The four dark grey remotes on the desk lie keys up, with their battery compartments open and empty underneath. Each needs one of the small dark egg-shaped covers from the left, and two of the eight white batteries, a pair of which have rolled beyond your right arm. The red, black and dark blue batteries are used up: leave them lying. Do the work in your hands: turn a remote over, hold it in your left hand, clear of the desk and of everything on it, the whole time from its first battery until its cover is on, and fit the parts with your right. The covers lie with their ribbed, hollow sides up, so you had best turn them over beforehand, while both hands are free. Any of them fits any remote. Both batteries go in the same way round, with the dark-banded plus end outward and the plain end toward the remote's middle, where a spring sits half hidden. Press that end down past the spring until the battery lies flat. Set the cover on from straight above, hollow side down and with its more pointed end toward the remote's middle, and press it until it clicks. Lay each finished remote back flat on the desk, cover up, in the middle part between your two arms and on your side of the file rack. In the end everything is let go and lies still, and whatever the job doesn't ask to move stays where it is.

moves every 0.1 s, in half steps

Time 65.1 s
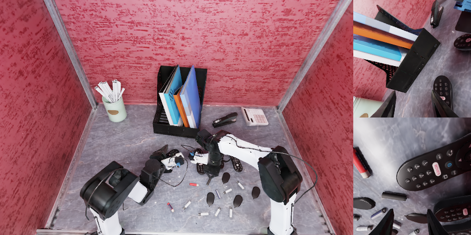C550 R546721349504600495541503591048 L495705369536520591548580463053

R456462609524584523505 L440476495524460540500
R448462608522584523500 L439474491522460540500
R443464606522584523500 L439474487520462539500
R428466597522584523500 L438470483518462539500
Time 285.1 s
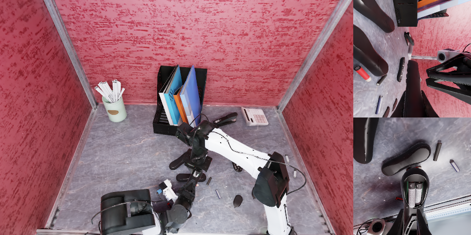C550 R522698336495599485589498455017 L522704330546513588506401511020

R507496506508502500500
R505496505508502500500
R503494503506500501500
R502494502
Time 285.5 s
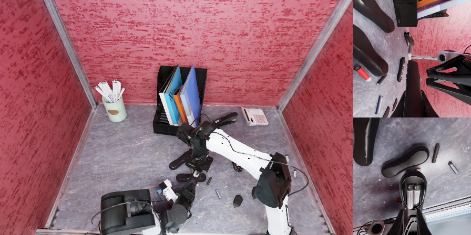C550 R523698337495599488589499455017 L522704330546513588506401511020

hold
hold
hold
hold
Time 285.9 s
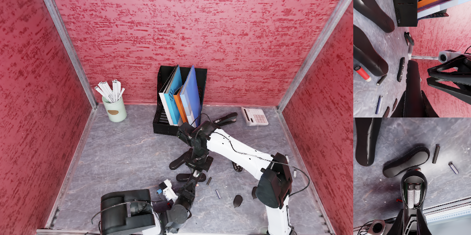C550 R523698337495599488589500455017 L522704330546513588506401511020

R500506500500500498489
R502510502500500498489
R502514502
R500516502
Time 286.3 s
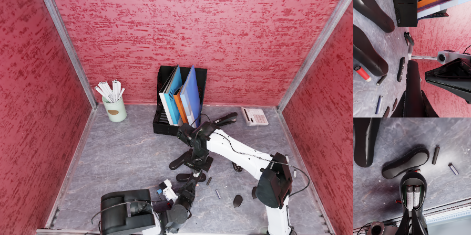C550 R523699337495599489589499455003 L522704330546513588506401511020

R498518500
R496518499
R495538497 L500482500
R491550496 L500470500
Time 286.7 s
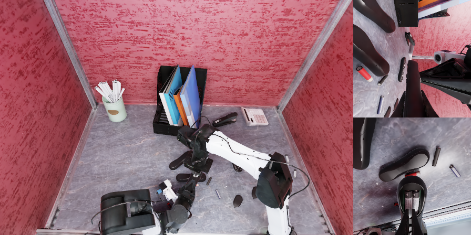C550 R524703337495599488589499455003 L522705330546515588509401512020

R489558494 L500456500
R489554496 L502442502502498490490
R490544498 L505436505504498482490
R494538501 L507432506507496475490
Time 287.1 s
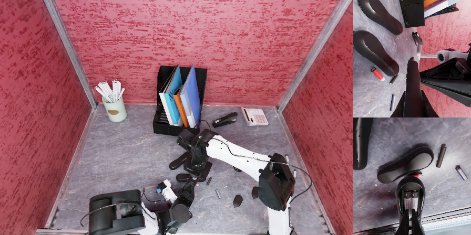C550 R523706336493599490589501455003 L520708329545523586520403515020

R496532501 L510428508509496469490
R498532502 L512426509509496467490
R500532500500502502500 L512426509509496467490
R500530500502502509500 L512426509509496467490
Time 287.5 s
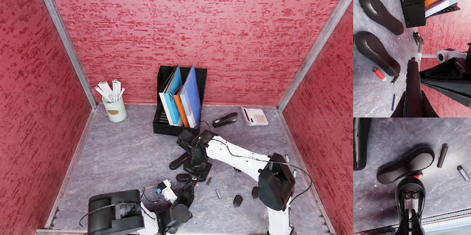C550 R523708336492599490589503454003 L520708328545524586522404516020

R502524500507504516500 L512424509509494467490
R500514502510504521500 L512422511509494465490
R500516502508504520500 L512424511509494465490
R500524502506502520500 L512434511509494467490
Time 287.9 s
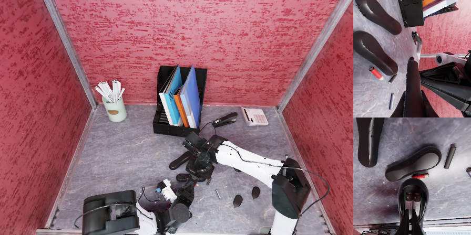C550 R522706336481598498587516454003 L520706328546523586520403516020

R500532500502502511500 L512442509508494471490
R502534498 L515446507508496471490
R506526499493500494500 L517456506508498471490
R511522494490500492500 L518466504506502473490
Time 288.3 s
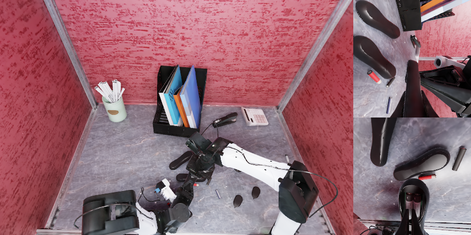C550 R521704337472596503585527455003 L519704330542521588518403515020

R516520493488500489500 L520474500506504473490
R518520492488500489500 L523484497505506477490
R521520488486500487500 L524494495504508482490
R519518488486500487500 L522502492503510486490
